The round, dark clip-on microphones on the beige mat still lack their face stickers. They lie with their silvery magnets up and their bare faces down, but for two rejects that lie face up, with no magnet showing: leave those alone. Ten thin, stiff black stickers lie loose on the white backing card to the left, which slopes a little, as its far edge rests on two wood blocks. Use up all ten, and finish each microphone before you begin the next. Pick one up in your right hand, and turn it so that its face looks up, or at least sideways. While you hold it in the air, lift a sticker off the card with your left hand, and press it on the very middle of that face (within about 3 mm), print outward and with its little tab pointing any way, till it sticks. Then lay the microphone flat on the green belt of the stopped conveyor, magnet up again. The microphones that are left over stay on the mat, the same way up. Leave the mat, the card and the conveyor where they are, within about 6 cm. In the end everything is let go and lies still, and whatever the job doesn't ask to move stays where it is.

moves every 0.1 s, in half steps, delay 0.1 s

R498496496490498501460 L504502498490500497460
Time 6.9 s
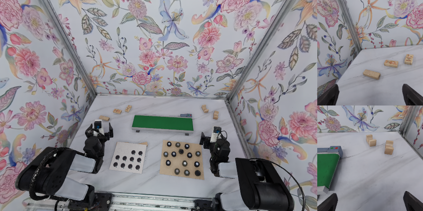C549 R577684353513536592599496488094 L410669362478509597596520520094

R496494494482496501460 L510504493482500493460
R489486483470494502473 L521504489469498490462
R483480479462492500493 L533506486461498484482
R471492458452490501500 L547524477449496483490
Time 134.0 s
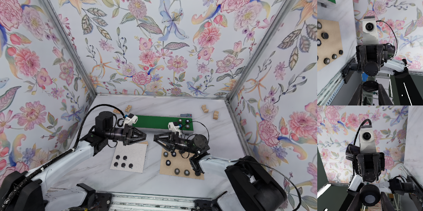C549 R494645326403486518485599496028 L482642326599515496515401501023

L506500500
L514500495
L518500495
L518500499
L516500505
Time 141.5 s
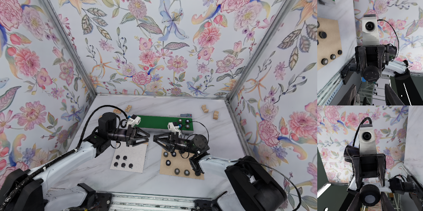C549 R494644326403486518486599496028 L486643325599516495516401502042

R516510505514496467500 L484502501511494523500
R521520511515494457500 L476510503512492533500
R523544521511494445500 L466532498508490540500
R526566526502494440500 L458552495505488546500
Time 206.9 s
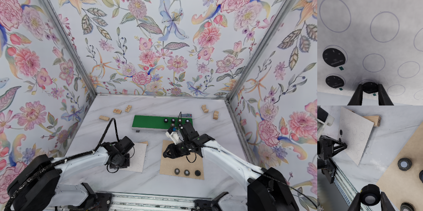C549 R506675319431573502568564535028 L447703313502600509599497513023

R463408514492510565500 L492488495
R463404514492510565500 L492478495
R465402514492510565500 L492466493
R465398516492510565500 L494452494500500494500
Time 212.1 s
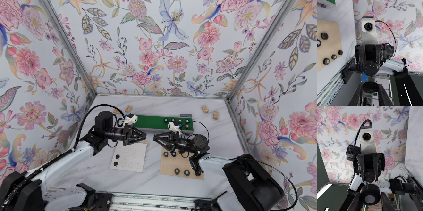C549 R494645327403485518484599496028 L482642326599515496515401501023

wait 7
L508504502
L516504501
L522504501
L522504505
L520504507
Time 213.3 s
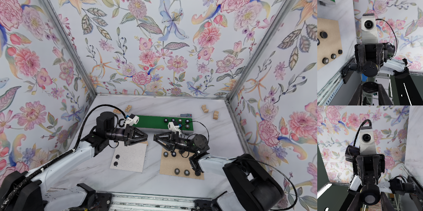C549 R494645327403485518484599496028 L485642325599516495516401502023

L517504509
L517502509
L519502509
L514502507
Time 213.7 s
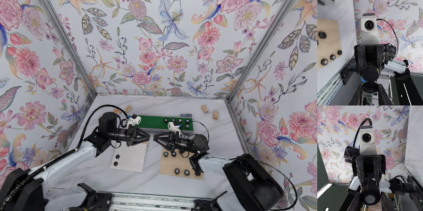C549 R494645327403485518484599496028 L487643325599516495516401502023

L510500507
L504500508
L504500508
L504500506
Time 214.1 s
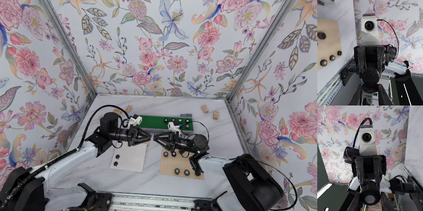C549 R494645327403485518484599496028 L488643325599516496516401502023

L504500506
L502502504
hold
hold
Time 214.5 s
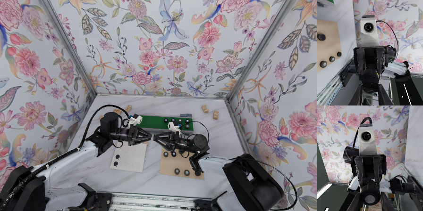C549 R494645327403485518484599496028 L489643326599516496516401502023

hold
L500504500
L500504500
L500504498
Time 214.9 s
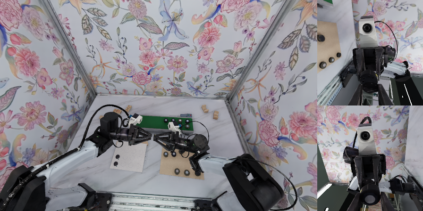C549 R494645327403485518484599496028 L489642326599515497515401501023

hold
hold
hold
hold
L498504498
L498504498
L498504498
L498504498
L498504498
L498504498
L498504498
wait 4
L502500500
L504500500
L506500500
L508500500
L510502501
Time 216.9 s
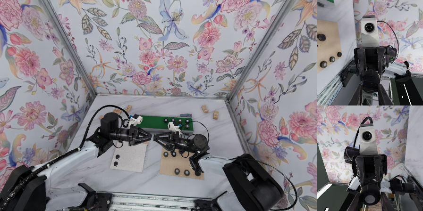C549 R494645327403485518484599496028 L489643326599516496516401502023

L512502501
L516502503
L520504505
L526504502
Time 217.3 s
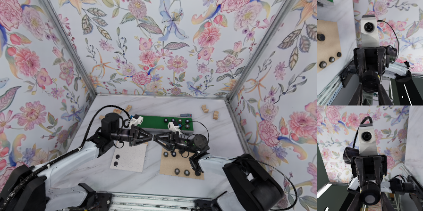C549 R494645327403485518484599496028 L490643325599516497516401502023

L528504504
L522502503
L518502501
R496498498 L510502499
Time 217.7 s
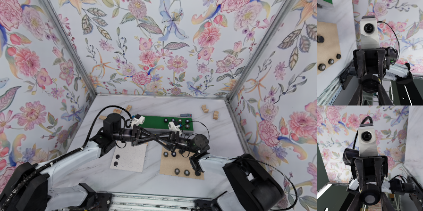C549 R495645327403486518485599496028 L492644326599516498516401501023

R496498498 L504500498
R496498498 L502500498
R496498498 L500500498
R496498498
R498498496
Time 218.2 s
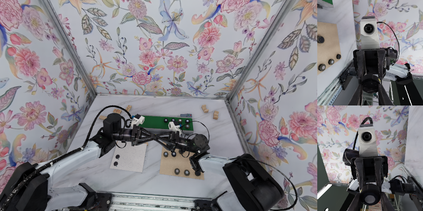C549 R495645327403485519484599496028 L492644326599516498516401501023

L502500496498504500520
L502500496498504500520
R498500496 L502498496500504500513
hold
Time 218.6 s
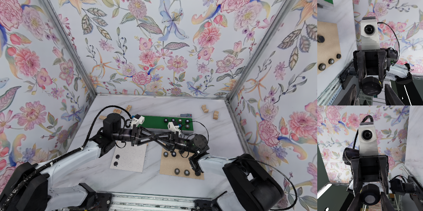C549 R494645326403485518484599496028 L491644326599516497516401502043

R506500504
R506500504
R506500504 L500496502
R504500502 L498496502
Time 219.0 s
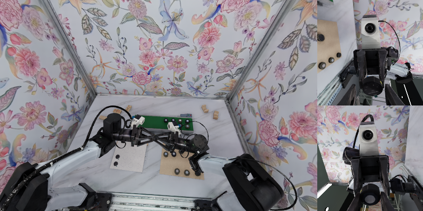C549 R494645326403485517484599496028 L491644326599516496516401502043

L490494503
L484492505
L484492505
L482488505
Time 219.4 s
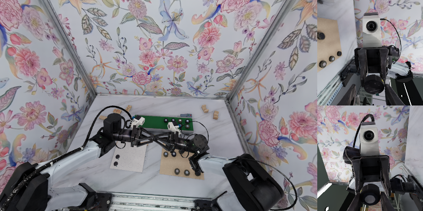C549 R494645326403485517484599496028 L491645325599516495517401503043

L480486503
L480484503
L480482501
L480482501
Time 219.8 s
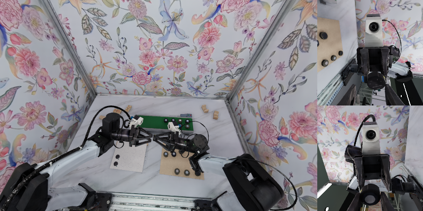C549 R494645327403485517484599496028 L489645326598517495517402504043

L484482499
L488484501
L492484500
L494486500
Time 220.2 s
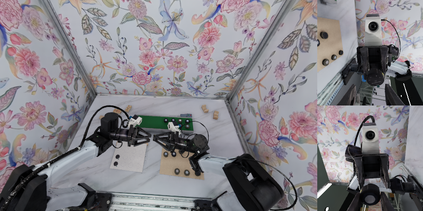C549 R494645327403485517484599496028 L488645326598517495517401503043

L494484502
L494484502
L494486502
L496490502
